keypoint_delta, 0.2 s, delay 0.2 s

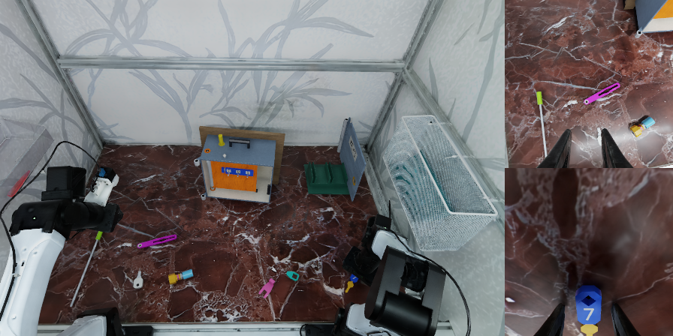R 337 886 329, 1 100 1, 77 0 -64, 41. L -353 664 401, 9 84 53, 98 1 -18, 29. Camera 902, 1 76 65, 100 -2 0

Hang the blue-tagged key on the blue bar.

R500502500502500493495500500 L500500500496499500504500499
